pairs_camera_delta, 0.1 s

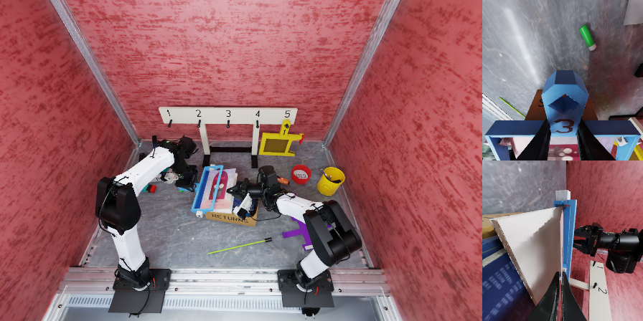R -46 128 825, -94 6 35, -31 -63 -71, 2. L -209 114 873, 17 64 75, 13 -77 63, 34. Camera 881, 0 -63 -77

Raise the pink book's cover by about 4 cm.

R: position x=-11 y=-6 z=+2 rotation rx=+0.5 ry=+0.8 rz=+1.1 grip=-2 | L: position x=+0 y=+0 z=+0 grip=-34
